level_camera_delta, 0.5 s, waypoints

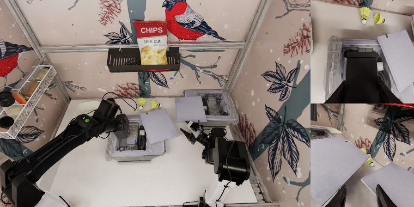R 153 755 513, -72 6 69, 64 -32 70, 44. L -181 668 474, 18 77 61, 98 -21 -3, 45. Camera 900, -1 74 67, 100 1 0

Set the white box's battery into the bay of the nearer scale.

R493520500538476476501 L491496500502493502455
